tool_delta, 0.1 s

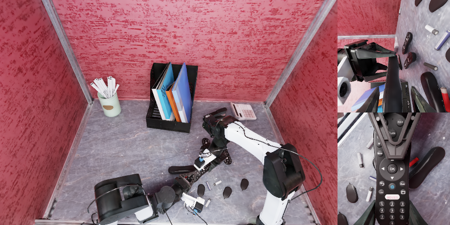R 180 799 365, -27 92 -29, -66 4 75, 45. L 115 799 311, 74 13 66, -10 99 -9, 50. Camera 910, 1 76 65, 100 -1 0

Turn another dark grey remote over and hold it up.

R510498499498501500455 L501495508502501500499
